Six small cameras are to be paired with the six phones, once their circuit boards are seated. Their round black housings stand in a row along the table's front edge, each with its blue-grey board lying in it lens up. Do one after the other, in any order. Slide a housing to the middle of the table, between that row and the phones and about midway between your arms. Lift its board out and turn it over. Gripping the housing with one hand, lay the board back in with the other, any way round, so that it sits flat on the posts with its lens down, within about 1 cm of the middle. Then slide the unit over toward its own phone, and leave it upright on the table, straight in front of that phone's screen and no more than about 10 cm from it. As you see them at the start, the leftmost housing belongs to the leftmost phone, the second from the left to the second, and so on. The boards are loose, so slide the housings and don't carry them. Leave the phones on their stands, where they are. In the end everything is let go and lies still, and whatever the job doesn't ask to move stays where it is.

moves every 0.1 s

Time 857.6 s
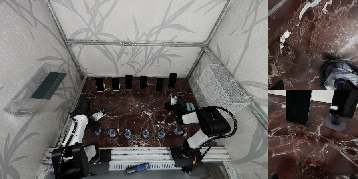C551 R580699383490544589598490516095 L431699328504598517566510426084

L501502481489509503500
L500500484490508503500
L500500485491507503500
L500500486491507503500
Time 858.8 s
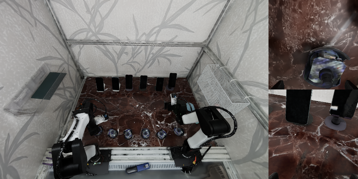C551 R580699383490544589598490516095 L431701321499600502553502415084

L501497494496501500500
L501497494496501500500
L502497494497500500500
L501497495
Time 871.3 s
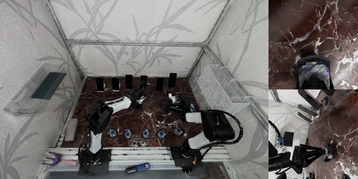C551 R550683366413520544527596511073 L511702368531590531575497434017

L501476500491496485490
L500474499489495480490
L500473498488494476504
L500474497488495474500
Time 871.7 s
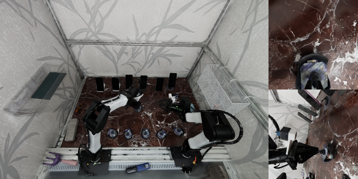C551 R550683366413520544527596511073 L509698368543587523577477441008

L501476496487495473500
L503475497488496472500
L505473499489495471500
L500500500500500500500
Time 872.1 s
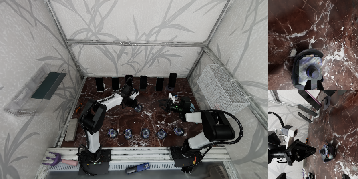C551 R550683366413520544527596511073 L507696367558580515575455451009

L500500500500500500500
hold
L501497503
L500497503
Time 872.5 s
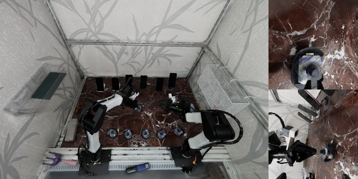C551 R550683366413520544527596511073 L507697367558580515575455452009

L500497503
L503496504504501503540
L505494505506502506540
L506497506510503513527
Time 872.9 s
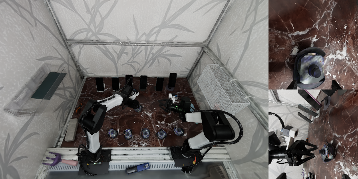C551 R550683366413520544527596511073 L507697367555582516577459451050

L508499506513505518508
L507501506514505522500
L504503507515504524500
L500504509514502523500
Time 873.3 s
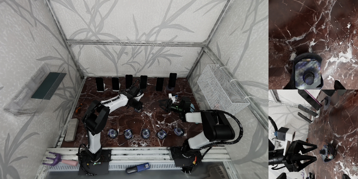C551 R550683366413520544527596511073 L512696367541588524579479442056

L497505510513500521500
L495507509510499515500
L494508507506499509500
L494508506504499505500
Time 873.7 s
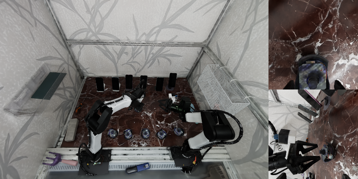C551 R550683366413520544527596511073 L511698368529591530580494440056

L496509504503500503500
L497511502503500503500
L499510503502500502500
L500506505503500501500
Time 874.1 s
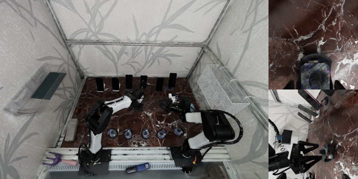C551 R550683366413520544527596511073 L510700368528591531580496441056

L501503505
L501502505
L500503504
L499503503
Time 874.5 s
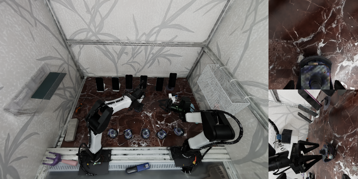C551 R550683366413520544527596511073 L511700369528590532580496441056

L499503503
L499503502
L500502502
hold
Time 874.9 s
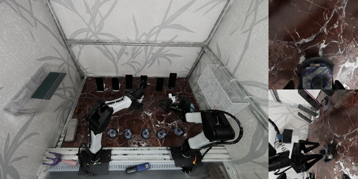C551 R550683366413520544527596511073 L511701369528590533580497440056

hold
hold
hold
hold
L500500498499500500490
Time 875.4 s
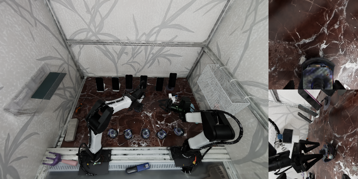C551 R550683366413520544527596511073 L510701370527590534580498440054

L501500498499499500490
L501502496499499500494
L501503495
L501503495
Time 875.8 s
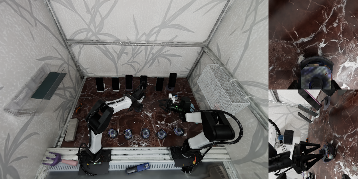C551 R550683366413520544527596511073 L511702368527591533580498440046

L501501497
hold
hold
hold
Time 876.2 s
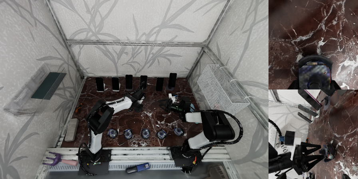C551 R550683366413520544527596511073 L511702368527591532580498440046

hold
hold
L500499500500500500464
L500499500500500500464
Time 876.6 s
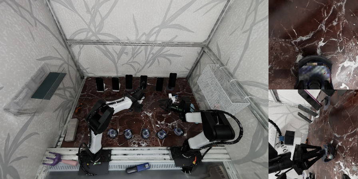C551 R550683366413520544527596511073 L511702368527591533581497441023

L500499500500500500481
L500499500500500500492
L500499500500500500492
L500499500500500500492
L499493501500500499490
L498488502500500497490
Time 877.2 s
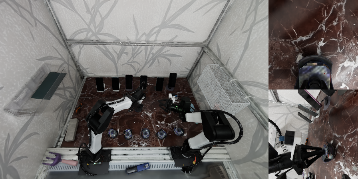C551 R550683366413520544527596511073 L511702368527591533581497441018

L498485502499499495490
L499482500498499493490
L499475499495498488490
L498470498492498483490
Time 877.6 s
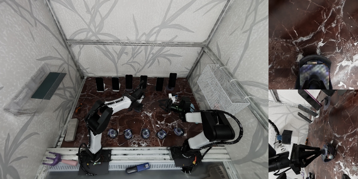C551 R550683366413520544527596511073 L511700368529590532581495442014

L499469498491498478500
L500469499490498475500
L501472497490498473506
L502475496489498472506
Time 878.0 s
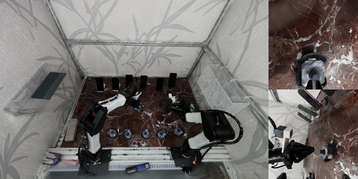C551 R550683366413520544527596511073 L509694369545586526581474447005

L500500500500500500500
L500500500500500500500
hold
L500498502
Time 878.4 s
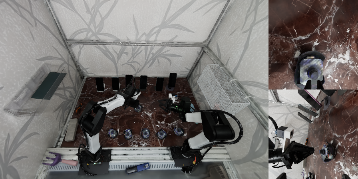C551 R550683366413520544527596511073 L508694368548584524581468450008

L499498502
L499498502
L501500503501502502537
L502501503502503505537
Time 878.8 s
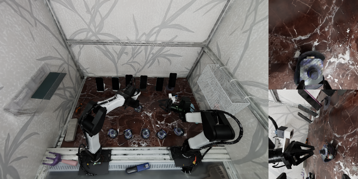C551 R550683366413520544527596511073 L508695368548584524581469450035

L505502502505504511520
L506503502508505516500
L508504501510507519500
L506505501510507520500
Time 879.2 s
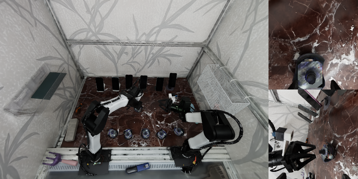C551 R550683366413520544527596511073 L511696368538588528581483444046

L500509504508504516500
L495510504505502512500
L494510504503501508500
L496510503502500506500
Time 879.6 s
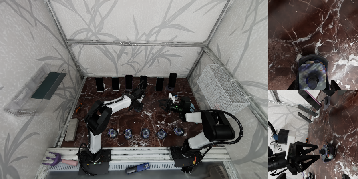C551 R550683366413520544527596511073 L511698368529590531581494442046

L497509502501500504500
L498510501
L500511501502501501500
L500510500
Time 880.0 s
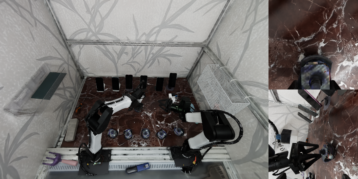C551 R550683366413520544527596511073 L510700368527591532581496442046

L500508500
L502504502
L502503502
L501503501
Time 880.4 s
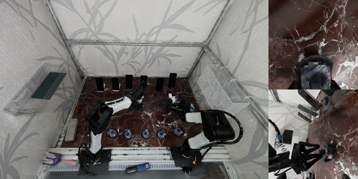C551 R550683366413520544527596511073 L510701368528590533581496442046

L501504501
L501504500
L500503500
hold
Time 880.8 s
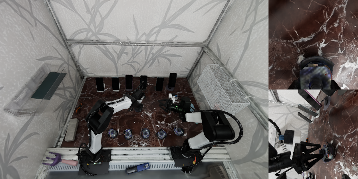C551 R550683366413520544527596511073 L511702369527590533581497441046

hold
hold
L500501499500500500484
L500501498499500500484
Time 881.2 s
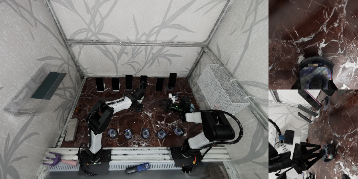C551 R550683366413520544527596511073 L511702369527590533581497441035

L500502498500500500491
L501502498
L501501498
hold
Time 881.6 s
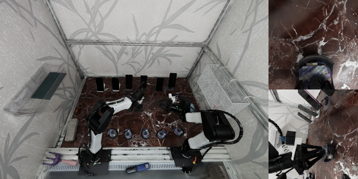C551 R550683366413520544527596511073 L511703368527590533581498441030

L501498500500500499478
L500499501500500499478
L500499501500500499489
L500498501500500499490
L501499500500500500490
L501499500500500500490
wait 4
L501494501
L501489501
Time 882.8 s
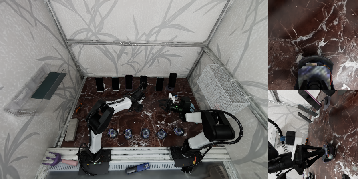C551 R550683366413520544527596511073 L511703368527590533580498441019

L502483502501500499490
L503477503
L501480502
L499484499500500499490
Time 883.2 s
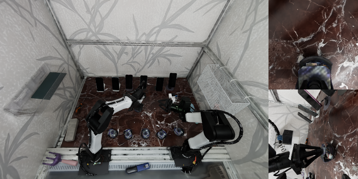C551 R550683366413520544527596511073 L511701368527591533580498441019

L499487498
L500487499
L501486500
L502485501
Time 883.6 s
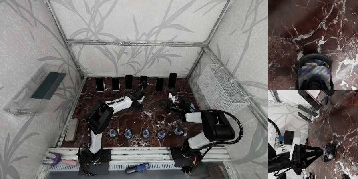C551 R550683366413520544527596511073 L510701368526591531581498441019

L502485501
L502485501
L502486502
L502488502
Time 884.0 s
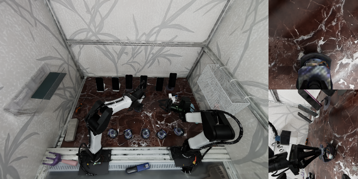C551 R550683366413520544527596511073 L511698368527591533580498441019

L502494501
hold
L500502499
L499503499
L500502500
L500502500
L500502500
hold
L500502499
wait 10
L497504499498498497490
